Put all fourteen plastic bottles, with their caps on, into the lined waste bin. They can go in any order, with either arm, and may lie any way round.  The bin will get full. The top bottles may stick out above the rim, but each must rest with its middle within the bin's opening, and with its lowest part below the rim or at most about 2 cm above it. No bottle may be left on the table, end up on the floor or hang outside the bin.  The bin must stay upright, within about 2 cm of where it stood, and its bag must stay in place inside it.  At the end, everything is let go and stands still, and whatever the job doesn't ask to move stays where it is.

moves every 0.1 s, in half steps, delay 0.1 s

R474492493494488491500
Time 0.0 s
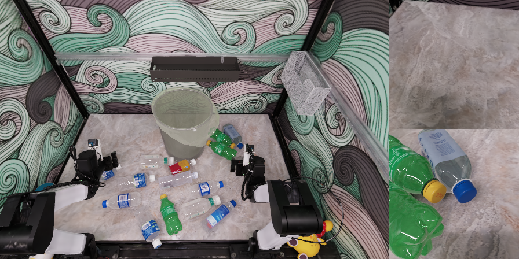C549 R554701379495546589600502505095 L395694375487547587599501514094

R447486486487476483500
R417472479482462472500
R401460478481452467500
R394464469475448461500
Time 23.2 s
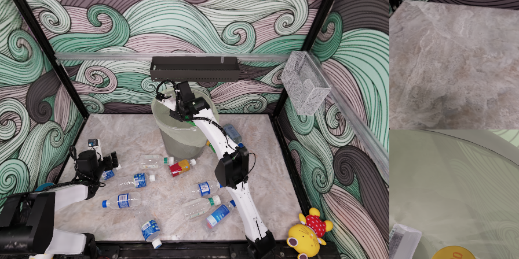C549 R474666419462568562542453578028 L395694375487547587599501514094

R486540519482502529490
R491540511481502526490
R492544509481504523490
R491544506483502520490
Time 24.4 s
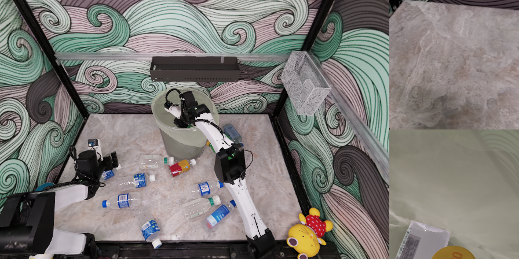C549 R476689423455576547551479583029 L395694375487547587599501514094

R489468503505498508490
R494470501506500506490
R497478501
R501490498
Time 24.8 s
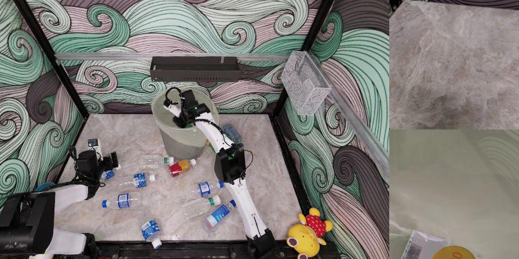C549 R474687423452574548552479583029 L395694375487547587599501514094

R501482498
R501476498
R501478498
R501480498
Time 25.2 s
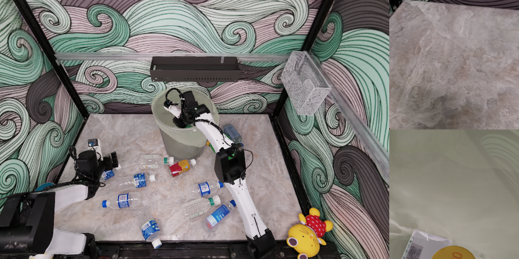C549 R474687423452574548552480583029 L395694375487547587599501514094

R501490498
R500504500
R500514500
R500516500
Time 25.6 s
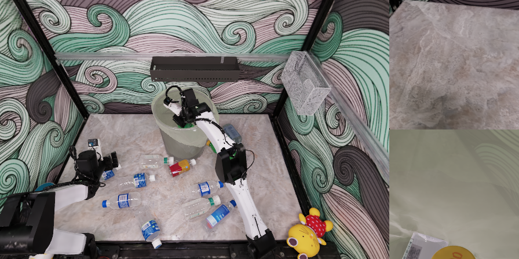C549 R474683423451572550552478583029 L395694375487547587599501514094

R500516500
R502516501497500498517
R502516501497500498517
R502514501497500498516
R500516500
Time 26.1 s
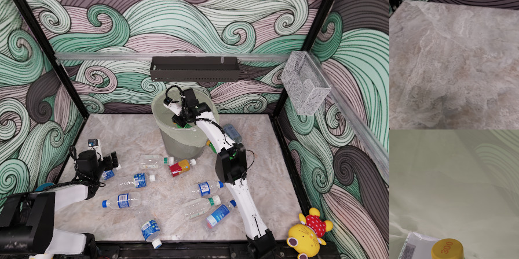C549 R474682423451572550552478583044 L395694375487547587599501514094

R500520500
R501526498495500497500
R487496502499500506500
R474460505504502519500
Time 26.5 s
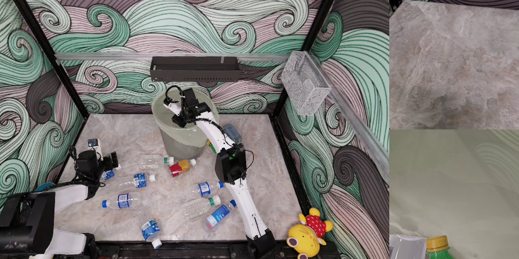C549 R474683423452572549552479583044 L395694375487547587599501514094

R468406499512506526500
R468366492516510531500
R486326473519514526500
R498284454523514524500
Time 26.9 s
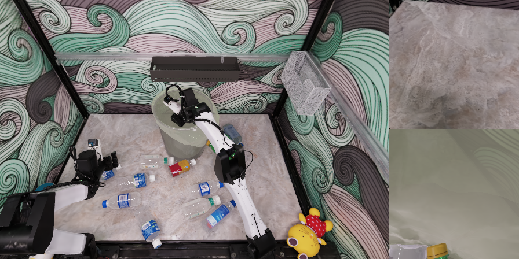C549 R472681424449570551557483580044 L395694375487547587599501514094

R529272431518514516500
R560290415509514508500
R588336400498510499500
R605374391489508495500
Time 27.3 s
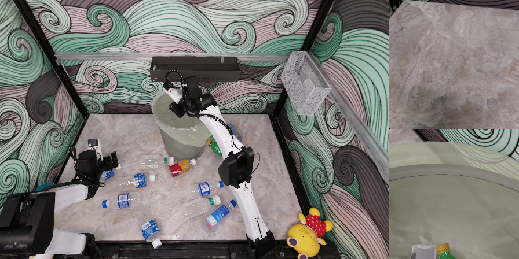C549 R474652415447562557562482577044 L395694375487547587599501514094

R620412384480504490500
R628430384478504486500
R617462387475498484500
R604486386473494483500
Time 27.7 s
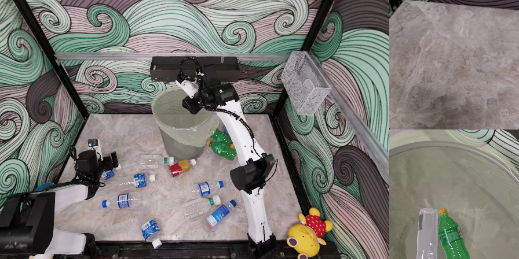C549 R492638401452568555564485575044 L395694375487547587599501514094

R567496412480492487500
R535494440488494493500
R509488466497494498500
R505486477
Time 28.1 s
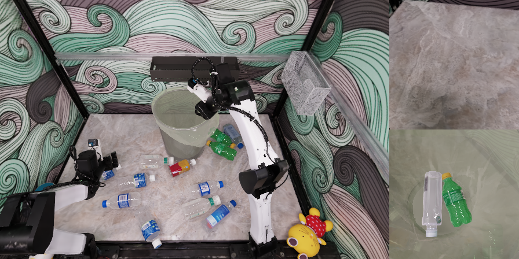C549 R502638392457577547563489577044 L395694375487547587599501514094

R503482480
R502480482503496502500
R501480484505496503500
R503480488
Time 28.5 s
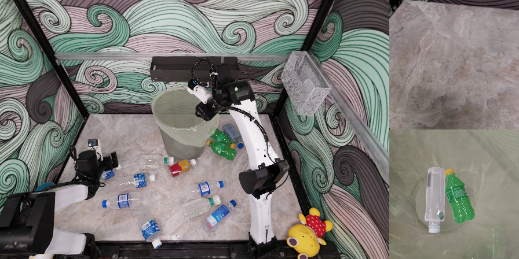C549 R502639390456578545562490578044 L395694375487547587599501514094

R500482496505498503500
R497488505
R497496508
R499500509
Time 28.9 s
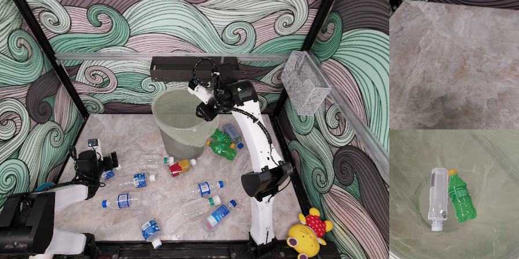C549 R503636388455577545561490579044 L395694375487547587599501514094

R497502508
R499502506
R500504504
R500506504
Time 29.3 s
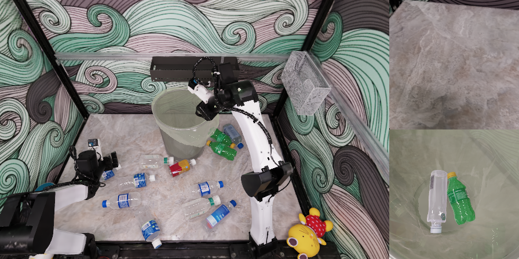C549 R502635388454576546561489578044 L395694375487547587599501514094

R500508504
R501508503
R501508503
R501510503
R501508503
R501506503
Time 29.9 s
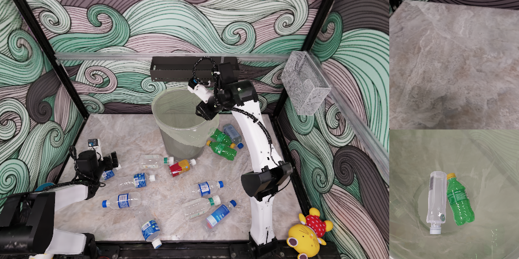C549 R502635388454576546561489578044 L395694375487547587599501514094

R502506501
hold
hold
hold
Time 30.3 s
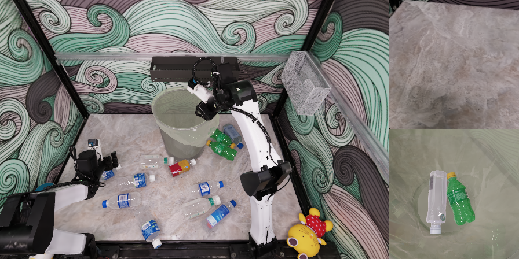C549 R502636389455576546561489578044 L395694375487547587599501514094

R487492457497506498500
R472488417492510495500
R457484369487516494500
R442470339489520495500
R444498333484524495500
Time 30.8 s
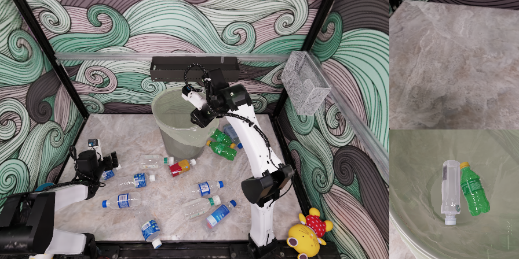C549 R496638378458581542562492578045 L395694375487547587599501514094

R450530346479528492500
R451572366474530489514
R448590383473532490514
R446598391476532492518
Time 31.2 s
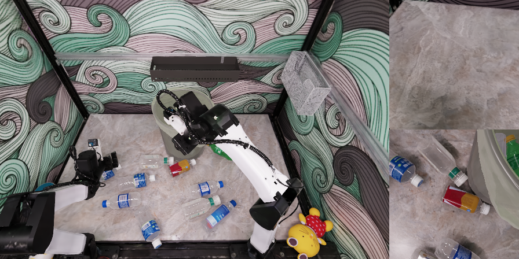C549 R484645351464587532565499576054 L395694375487547587599501514094

R441590397480530497511
R438582400485530502517
R435582403485528505512
R434586402487528506517
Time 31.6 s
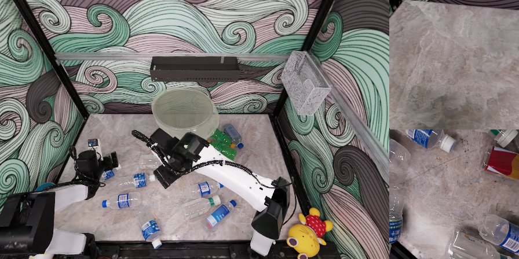C549 R473664332473594521572505570076 L395694375487547587599501514094

R432592401487528506511
R432594406487526506508
R432600413486526503500
R441594425486524503500
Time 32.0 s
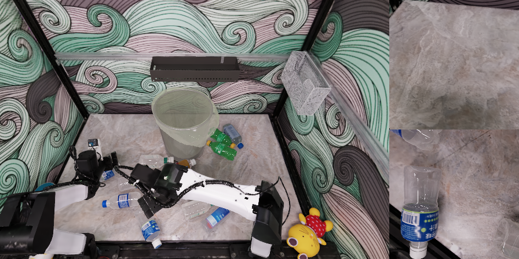C549 R463679314474596514577512563091 L395694375487547587599501514094

R448582432488522504500
R467548458492516505500
R480522478496512502500
R492506495499508502500
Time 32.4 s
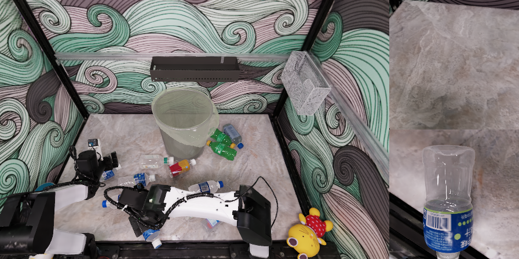C549 R456691304474596510581516557091 L395694375487547587599501514094

R499504497
R501506498
R504506498
R504506498
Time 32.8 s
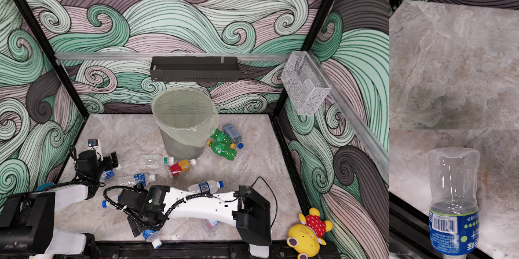C549 R455691304473596510582518554091 L395694375487547587599501514094

R504506498
R504504498
R503502499
R504502500
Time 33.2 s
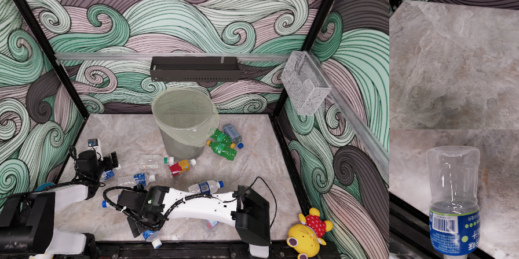C549 R455692304473596509582518554091 L395694375487547587599501514094

R503500502
R503500502
R503500502
hold
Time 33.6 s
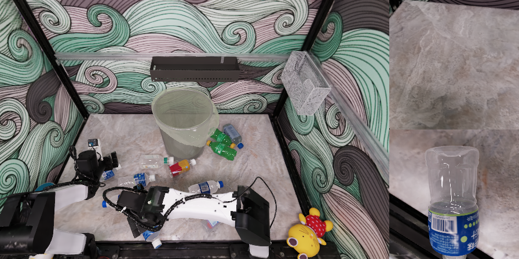C549 R456692304474596510583517554091 L395694375487547587599501514094

hold
hold
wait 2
R493504507490498494500
R484508514479496485500
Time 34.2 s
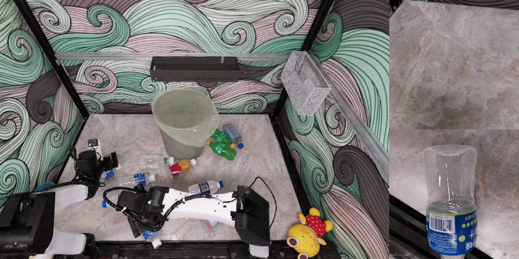C549 R456692304475596510583516554091 L395694375487547587599501514094

R473528521469492481500
R472544525465492481500
R483566520469492485500
R483578513474492489500
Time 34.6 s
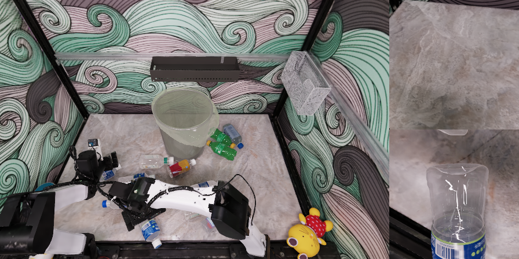C549 R450698309483599500583515553091 L395694375487547587599501514094

R479582508482494496500
R468582513489496503500
R467568515493496507500
R469556516495498511500
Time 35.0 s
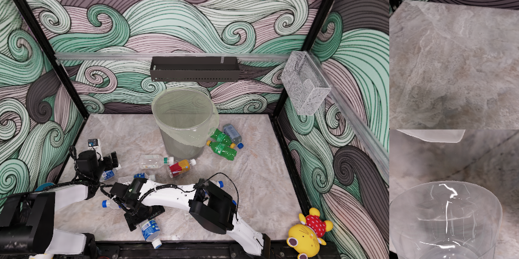C549 R449713310491599492583512554091 L395694375487547587599501514094

R478538512496498510500
R485528509496500507500
R491518506495500504460
R495512504495500504460
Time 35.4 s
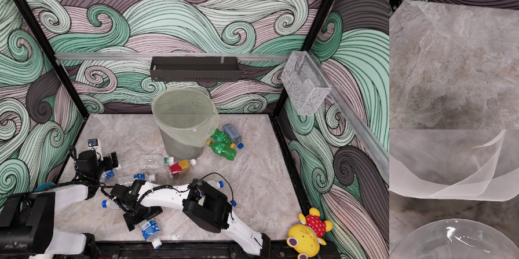C549 R445719312488599492583514554083 L395694375487547587599501514094

R499510502493500503460
R500508500494500501460
R502510501494500501460
R502508501494500501460
